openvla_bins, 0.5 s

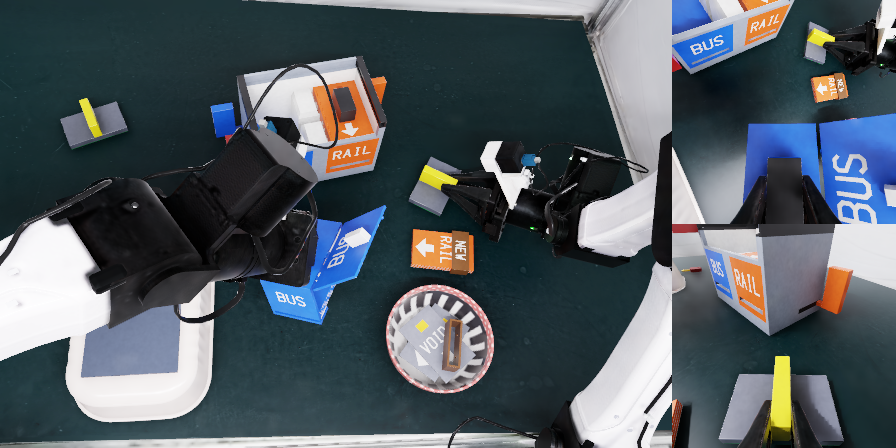R 170 -56 811, -89 -32 34, 45 -79 43, 12. L -41 18 586, 36 0 93, 92 14 -35, 22. Camera 714, 9 -43 -90

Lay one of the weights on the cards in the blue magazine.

114 132 78 120 131 110 0 128 128 128 128 128 128 0
